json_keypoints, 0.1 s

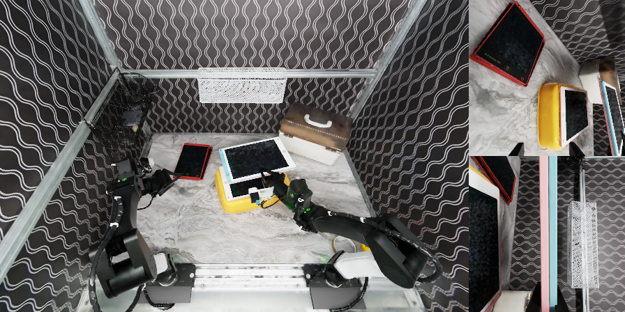R 333 -51 214, 82 57 -8, 6 5 100, 10. L 311 303 184, 57 -56 -59, 18 -62 76, 49. Camera -119 58 882, 62 0 -78, 1 -100 0
{"right": {"points": [234.9, -119.3, 223.8, 332.0, -51.6, 199.1, 333.9, -50.1, 229.2]}, "left": {"points": [242.5, 371.0, 254.6, 317.6, 281.9, 209.9, 305.3, 324.6, 157.2]}}

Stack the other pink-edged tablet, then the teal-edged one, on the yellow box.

{"right": {"points": [223.8, -119.9, 186.6, 320.8, -52.6, 163.2, 322.9, -51.7, 183.0]}, "left": {"points": [242.4, 371.1, 254.6, 317.7, 281.5, 210.3, 305.1, 325.0, 156.7]}}
